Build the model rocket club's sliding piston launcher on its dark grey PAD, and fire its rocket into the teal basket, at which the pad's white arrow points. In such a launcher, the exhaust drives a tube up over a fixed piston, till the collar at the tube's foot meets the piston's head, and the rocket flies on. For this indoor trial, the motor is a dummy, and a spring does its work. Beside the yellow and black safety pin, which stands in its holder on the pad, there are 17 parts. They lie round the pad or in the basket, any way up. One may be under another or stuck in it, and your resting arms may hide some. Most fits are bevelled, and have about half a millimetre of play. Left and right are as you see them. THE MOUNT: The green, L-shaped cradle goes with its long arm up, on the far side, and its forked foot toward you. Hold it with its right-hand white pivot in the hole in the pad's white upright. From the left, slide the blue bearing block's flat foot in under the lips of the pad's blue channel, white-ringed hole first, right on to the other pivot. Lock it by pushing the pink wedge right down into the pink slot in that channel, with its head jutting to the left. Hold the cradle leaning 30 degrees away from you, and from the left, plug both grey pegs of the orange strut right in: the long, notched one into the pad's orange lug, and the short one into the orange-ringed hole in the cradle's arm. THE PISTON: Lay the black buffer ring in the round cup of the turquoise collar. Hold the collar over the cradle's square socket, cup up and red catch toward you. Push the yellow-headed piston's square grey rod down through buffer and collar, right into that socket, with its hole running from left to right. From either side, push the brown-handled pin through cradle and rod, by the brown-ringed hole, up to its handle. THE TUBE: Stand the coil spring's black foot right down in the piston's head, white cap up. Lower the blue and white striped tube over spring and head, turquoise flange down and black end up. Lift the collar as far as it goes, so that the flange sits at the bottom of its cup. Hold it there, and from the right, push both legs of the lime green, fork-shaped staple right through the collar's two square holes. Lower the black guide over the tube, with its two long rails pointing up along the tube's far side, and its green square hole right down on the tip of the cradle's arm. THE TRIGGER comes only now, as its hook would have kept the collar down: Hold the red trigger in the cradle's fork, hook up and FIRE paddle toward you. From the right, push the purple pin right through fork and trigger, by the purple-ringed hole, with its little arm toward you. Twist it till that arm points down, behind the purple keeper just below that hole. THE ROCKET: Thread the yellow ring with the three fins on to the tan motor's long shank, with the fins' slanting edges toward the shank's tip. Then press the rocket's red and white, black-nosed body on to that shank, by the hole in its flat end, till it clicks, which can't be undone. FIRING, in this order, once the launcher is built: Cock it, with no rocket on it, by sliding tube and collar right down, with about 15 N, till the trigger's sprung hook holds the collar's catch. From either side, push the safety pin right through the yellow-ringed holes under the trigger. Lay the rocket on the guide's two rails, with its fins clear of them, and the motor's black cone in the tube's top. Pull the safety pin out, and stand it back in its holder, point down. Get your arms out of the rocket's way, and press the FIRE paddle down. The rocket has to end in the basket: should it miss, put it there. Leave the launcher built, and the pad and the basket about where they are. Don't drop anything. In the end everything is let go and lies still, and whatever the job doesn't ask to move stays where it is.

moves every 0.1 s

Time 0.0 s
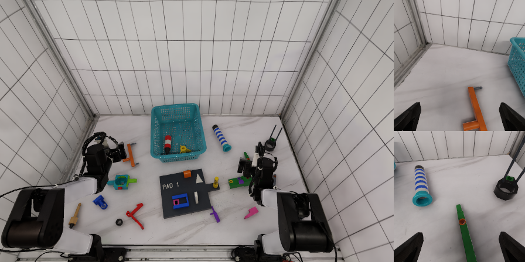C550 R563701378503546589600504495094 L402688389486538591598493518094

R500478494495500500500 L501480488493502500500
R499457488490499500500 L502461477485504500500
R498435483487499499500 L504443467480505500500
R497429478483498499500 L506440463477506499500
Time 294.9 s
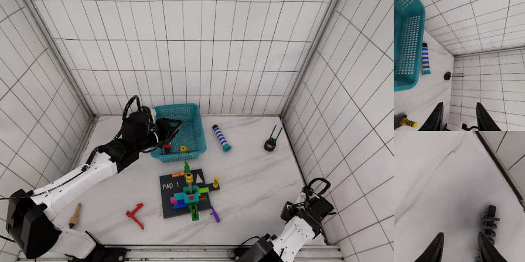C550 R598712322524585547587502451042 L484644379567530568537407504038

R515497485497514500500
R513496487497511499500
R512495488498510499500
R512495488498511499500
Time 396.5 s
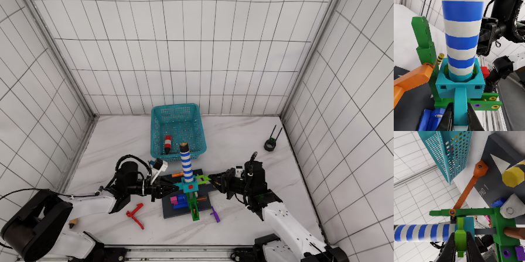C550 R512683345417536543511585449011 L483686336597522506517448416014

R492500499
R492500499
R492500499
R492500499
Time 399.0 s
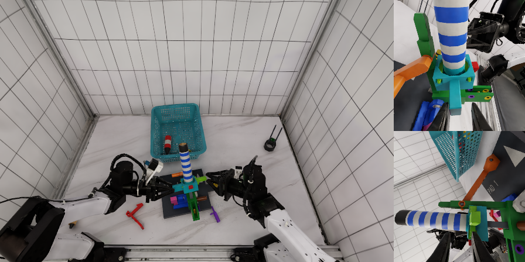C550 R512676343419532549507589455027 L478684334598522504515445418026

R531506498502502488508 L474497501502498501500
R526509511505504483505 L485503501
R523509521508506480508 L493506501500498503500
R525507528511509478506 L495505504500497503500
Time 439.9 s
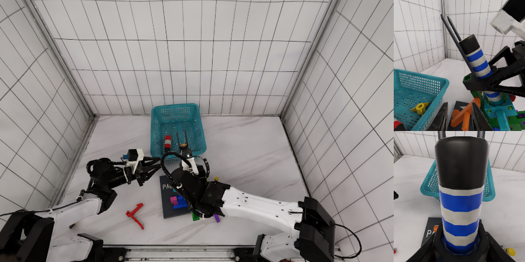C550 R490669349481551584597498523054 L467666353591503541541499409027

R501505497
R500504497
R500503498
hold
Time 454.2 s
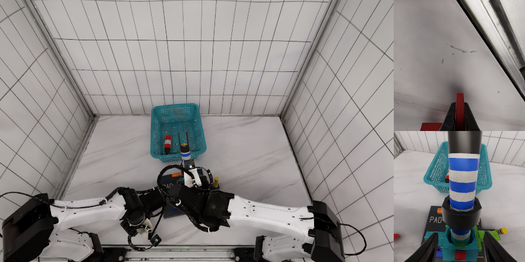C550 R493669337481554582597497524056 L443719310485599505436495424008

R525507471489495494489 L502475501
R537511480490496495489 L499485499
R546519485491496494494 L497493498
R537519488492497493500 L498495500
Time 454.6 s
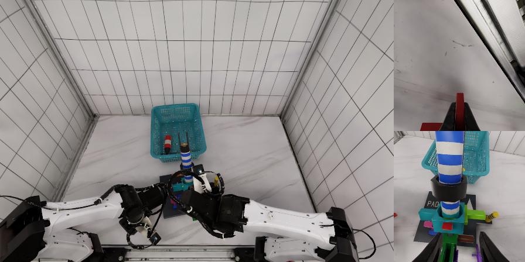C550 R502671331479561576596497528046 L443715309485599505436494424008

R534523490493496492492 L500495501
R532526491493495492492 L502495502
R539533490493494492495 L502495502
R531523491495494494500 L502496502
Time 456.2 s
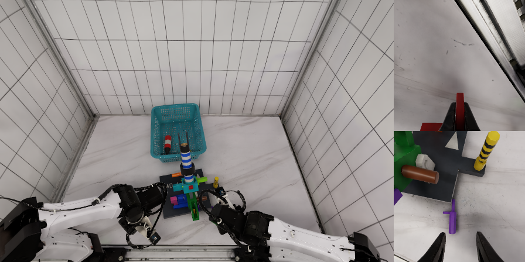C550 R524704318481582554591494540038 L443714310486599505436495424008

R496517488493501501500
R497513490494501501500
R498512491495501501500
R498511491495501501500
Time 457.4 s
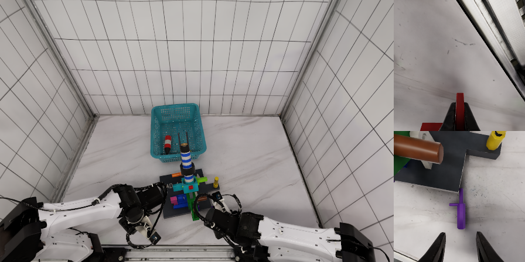C550 R522710315482587547592498538038 L443714310486599506436496424008

R503503497
R502502498
R502500499
R502500499
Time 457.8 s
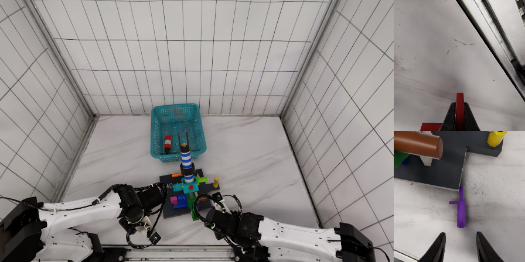C550 R522711314482587546592498539038 L443714310486599506436496424008

hold
hold
hold
hold
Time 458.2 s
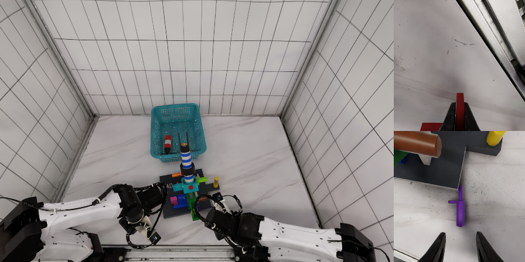C550 R522711314483587546592498539038 L443714310486599506436496424008

hold
R497507505501500501500
R495513508502500502500
R494516511503500502500
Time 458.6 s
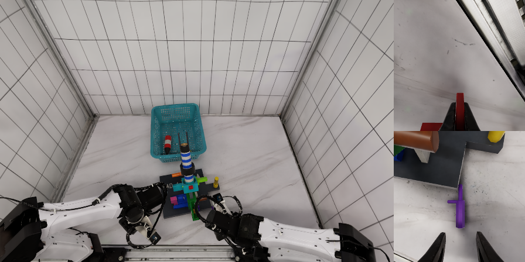C550 R522713314482587546592498539038 L443714310486599506436496424008

R492509510503500503500
R490505511503500503500
R490504511503499503500
R491505511502499503500
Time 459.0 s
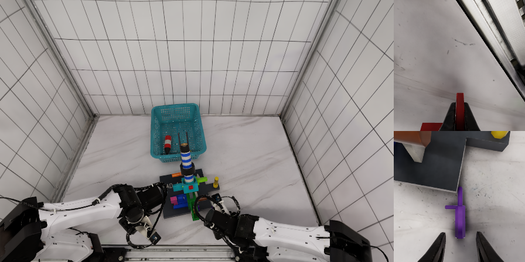C550 R522718316483587547592498538038 L443714310486599506436496424008

R493506510
R493503508502499502500
R493503508502499502500
R493504508
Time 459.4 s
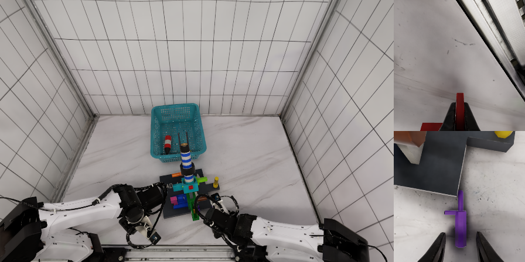C550 R521719317482586547592498538038 L443714310486599506436496424008

R495505508
R495502506
R495500505
R496498505
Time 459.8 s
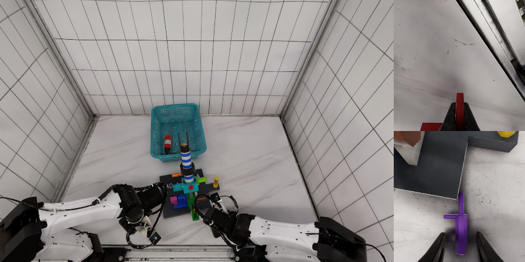C550 R520721318482586547592499538038 L443714310486599506436496424008

R497499504
R498499504
R498499504
R498500503
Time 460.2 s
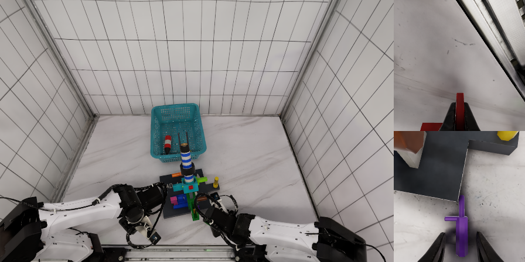C550 R520720319481586548592499538038 L443714310486599506436496424008

R498500502
hold
hold
hold
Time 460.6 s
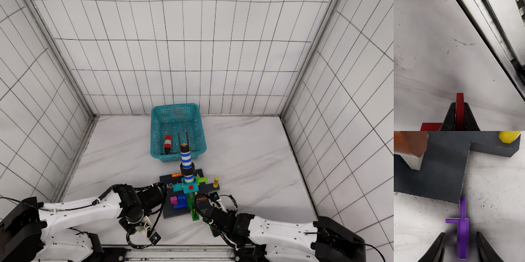C550 R520720319481586548592499539038 L443714310486599506436496424008

R500500500500500500468
R501500500500500500468
R501500500500500500485
R499500499499499500493
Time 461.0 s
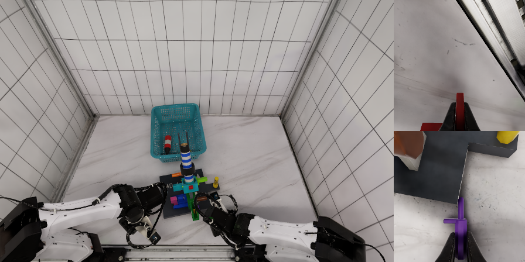C550 R520720319481585548592498538013 L443714310486599506436496424008

R499500499500500500493
R499500499500500500493
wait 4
R500485500 L503503507506496497494
R500470499 L507506515513492495494
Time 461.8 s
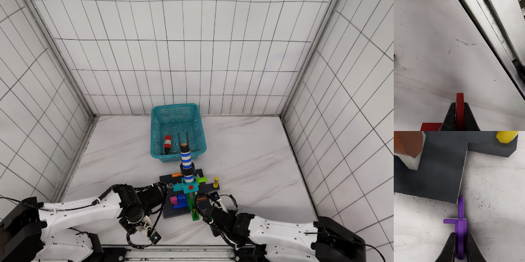C550 R520719319482586548592498538013 L444714311487599508437498423008

R500467500 L507506515513492495494
R508468503499494498490 L508506519517492493494
R519475503497489493490 L512505524520492491494
R529483503497482488490 L517502528524495489494
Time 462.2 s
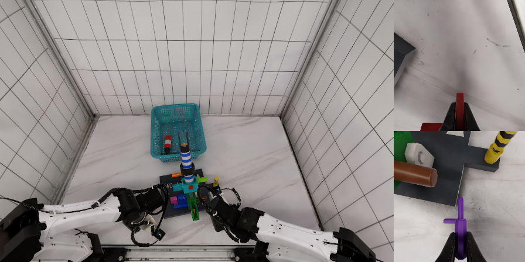C550 R522710321480586547591499541013 L447716316492597521442513420008

R529487501497475487490 L521498532526498487494
R526493497498470488490 L523492533528501487494
R522494494498467489490 L525487533529504487494
R513492490498465492490 L526482531529506488494
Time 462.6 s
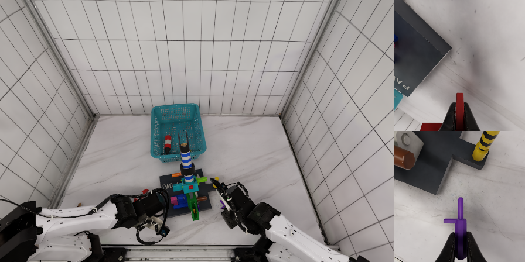C550 R532708322480589540581492558013 L452715324502590543442536427008

R507490487497464493490 L526478530530507488494
R500485484496464496490 L524473528530506488494
R495482482495465498490 L523470527531505488494
R491480479492467501490 L521465525531503487494
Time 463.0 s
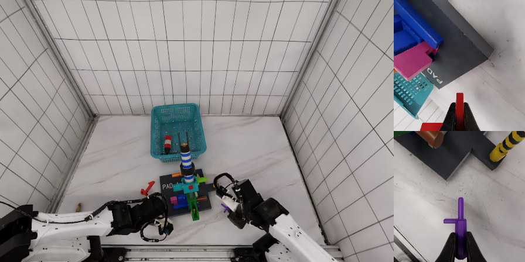C550 R533704319473592530560492579013 L459710330513576564441558444008

R488480477490468502490 L519462523531502487494
R486479474487471503490 L516457520531500486494
R484478472485472504490 L514453518531499485494
R482476473484474505490 L509450514531496483494
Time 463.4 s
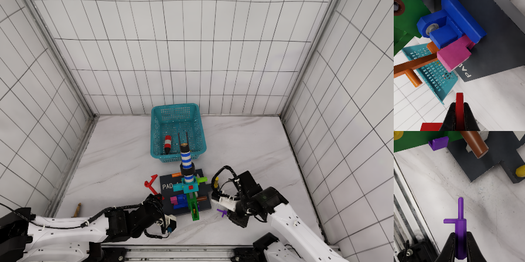C550 R529698314467594511538502593013 L464701334522555580445575464008

R482475474483475506490 L504447512531495482494
R481475478483475507490 L502446507528493479494
R481476482484475508490 L501444503525493476494
R481481495488474510490 L509448496518497472494
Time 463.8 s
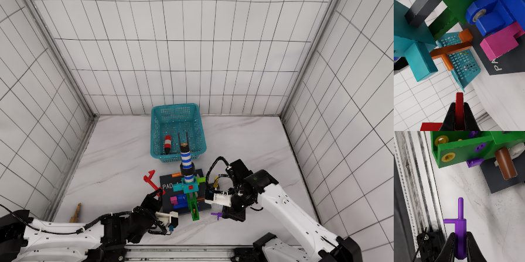C550 R523692312463592489516518597013 L466690335528531591457589483008

R481487507492474512490 L515454490511501469494
R487498519498476512490 L518462488505503470494
R491506526504478512490 L518468487502505471494
R493507526507481512490 L515473488500505473494
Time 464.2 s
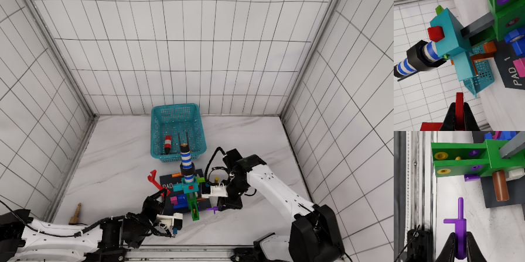C550 R521694318460589478497523597013 L472682331537521591473596489008

R481506522508483511490 L517472485498507472494
R469504517508486511490 L520471481496510470494
R472499510506490509490 L523469477494512468494
R480496504503494507490 L523466475493513466494
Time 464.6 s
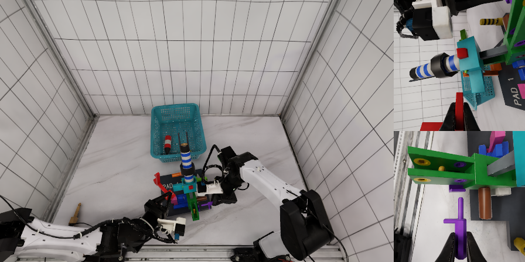C550 R515698325457588480483514597013 L478676325549515586493599487008

R490493501501497505490 L522463473492514466494
R493493498499498504490 L522461472492514466494
R495493496498498503490 L523464473490515467494
R495494496498498503490 L526468474488517469494
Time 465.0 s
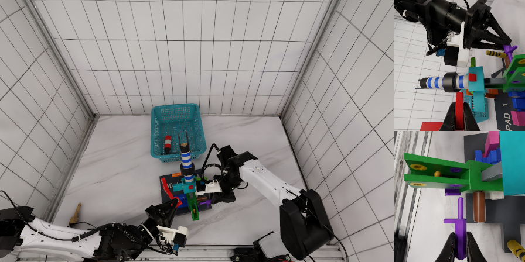C550 R514697326455587481482511598013 L485671316564509577512597479008

R496495495498498502490 L531482478486519475494
R498498494497499501490 L535493480484521480494
R500499495 L527493485488517484494
R501499497 L524494487488516486494
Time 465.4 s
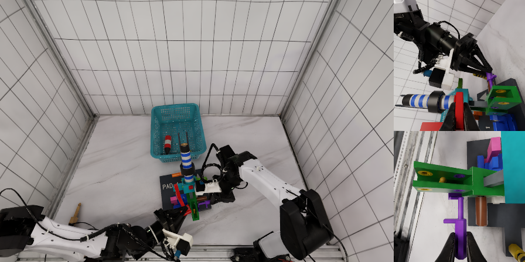C550 R513696325454586479480513597013 L493674311575512565515593466008

L522492488488515486494
L522494489488515488494
L518491490490512489494
L514489493493509490494
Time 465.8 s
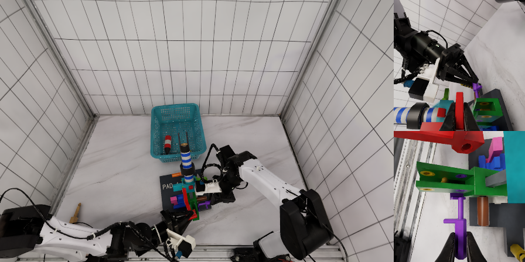C550 R513696324454586478480514597013 L498679308583517553512588454008

L512489495496507491494
L511491498498506493494
L510490500499505493494
L509487500499504493494
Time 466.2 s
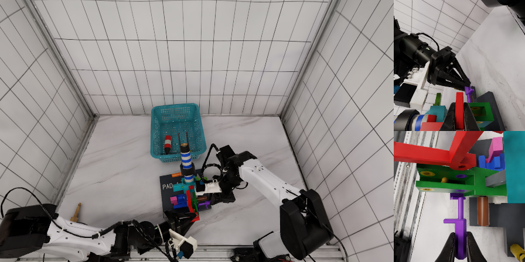C550 R513696324454586478480514597013 L500682308585520549507587451008

L509486500500504493494
L509489499500505494494
L508489499500504494494
L506489498500504494494
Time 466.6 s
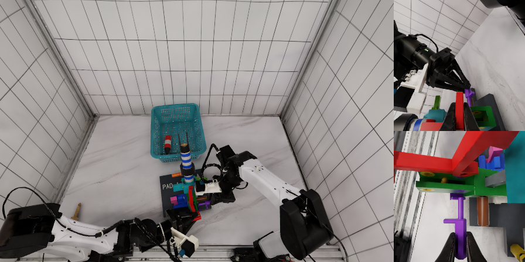C550 R513696324454586478480514597013 L502682309586520547507587450008

L505488497500503494494
L504488496500503494494
L504488496500503494494
L504488497500503494494
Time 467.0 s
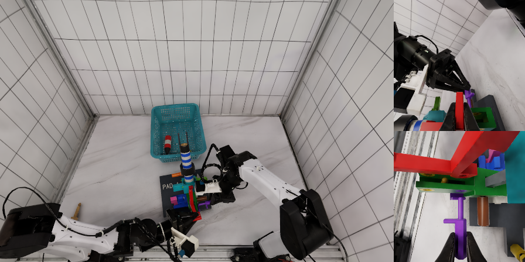C550 R513696324454586478480514597013 L502682308586520546507587450008

L504489497500502494494
L502490499500501495494
L501492501500499496494
L500494502
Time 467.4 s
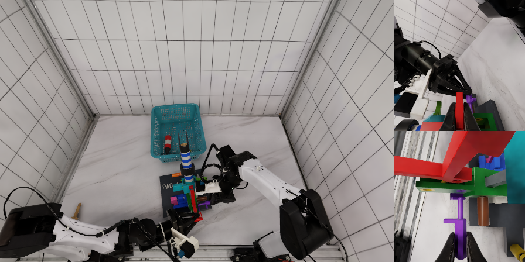C550 R513696324454586478480514597013 L503680307588517544508586450008

L499496502
L499498502
L499500502
hold
hold
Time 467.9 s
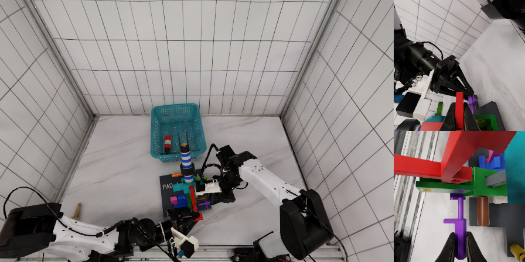C550 R513696324454586478480514597013 L503679307588516544510586450008

L499503502
L499506503
L499507502
L498510503
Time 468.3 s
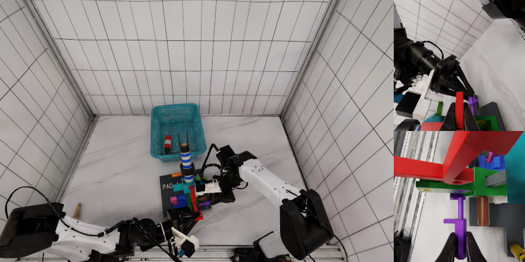C550 R513696324454586478480514597013 L504679308588515545511586450008

L497511504
L496511504
L495511502
L496510500
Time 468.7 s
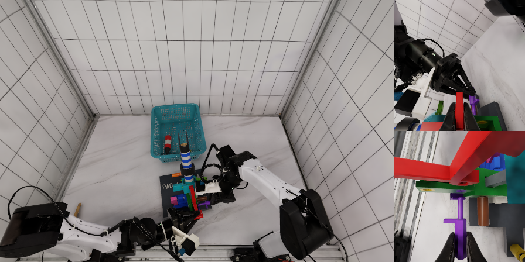C550 R513696324454586478480514597013 L504680309588514546513586450008

L496510499
L496510499
L496511499500501503494
L497510499
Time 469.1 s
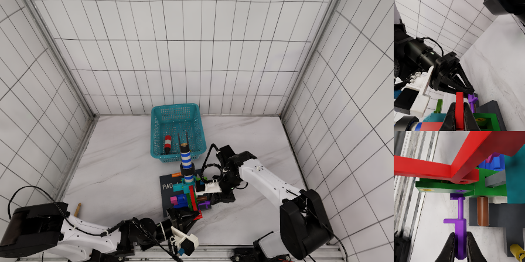C550 R513696324454586478480514597013 L503681309588515546512586450008

L499506499
L500502500
hold
L500502499
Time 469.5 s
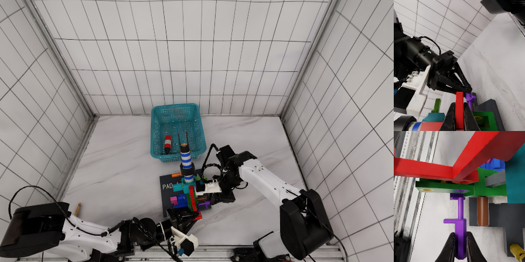C550 R513696324454586478480514597013 L503682309588515545511586450008

L500503499
L500502499
hold
hold
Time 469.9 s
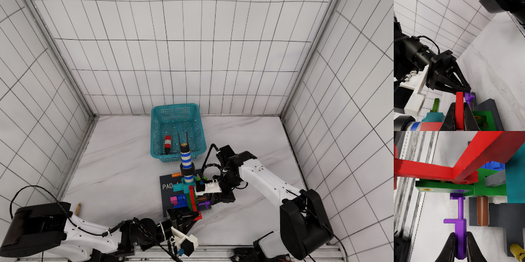C550 R513696325454586478480514597013 L503683309588516545510586450008

hold
L500501498
L500502498
L500503498
L500503499
L500502499
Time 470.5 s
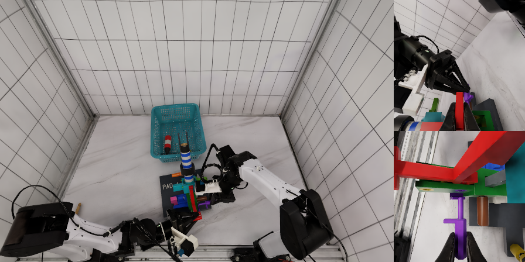C550 R513696325454586478480514597013 L503684309588516545511586450008

hold
hold
hold
hold
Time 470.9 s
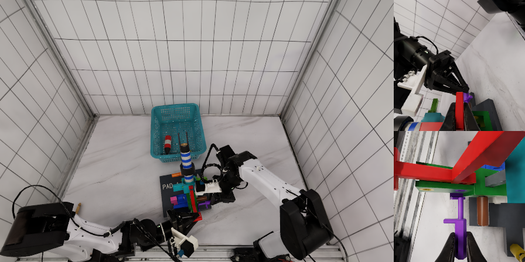C550 R513696325454586478480514597013 L503684308588516545510586450008

L500502500
L500503500
L500504499
L500503499
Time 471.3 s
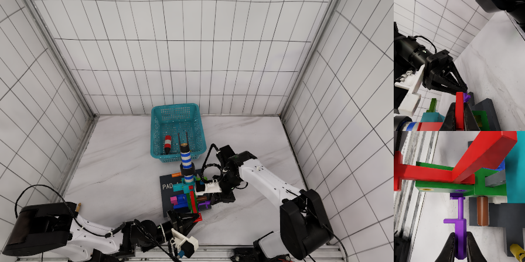C550 R513696325454586478480514597013 L503685308588516545510586450008

L500503499
L500503500
L500503500
L500503500
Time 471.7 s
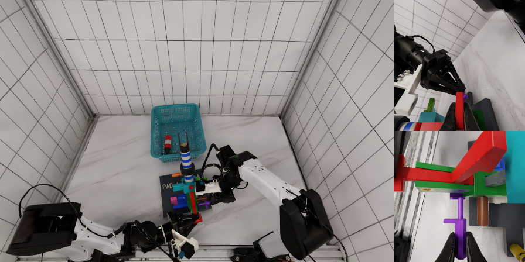C550 R513696325454586478480514597013 L503686308588516545510586450008

hold
hold
hold
hold
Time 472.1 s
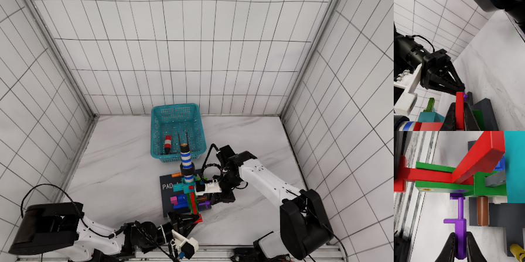C550 R513696325454586478480514597013 L503686308588515545511586450008

R497500500501500501490
R494499499501500502490
R493499499
R494500498
R496501497
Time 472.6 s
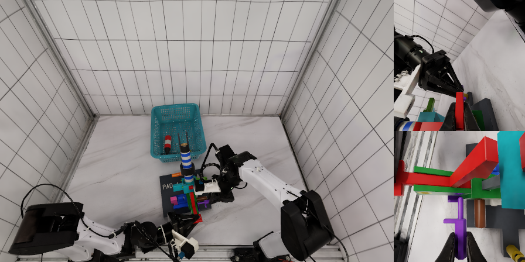C550 R512695325453586480480511597013 L503686308588515545511586450008

R498501497
R498501497
R498501496
R498501497
R498501497
R499501497
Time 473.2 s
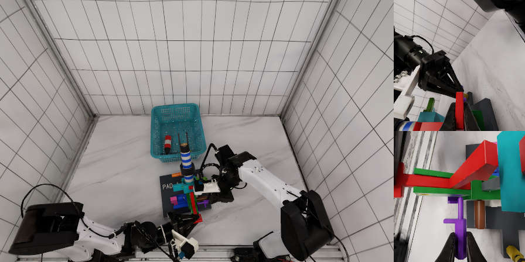C550 R512695325453586480480511597013 L503686308588515545511586450008

R499501497
R500501497
R500501498
hold
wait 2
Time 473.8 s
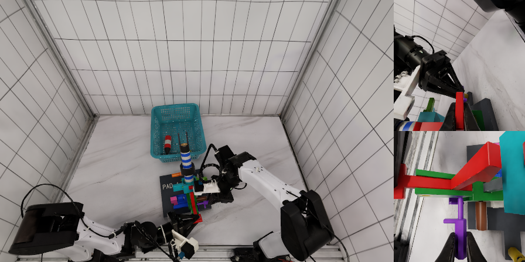C550 R511696325452586480480512597013 L503686308588515545511586450008

R500500499
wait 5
R498500499
R497500499
R498500499
hold
hold
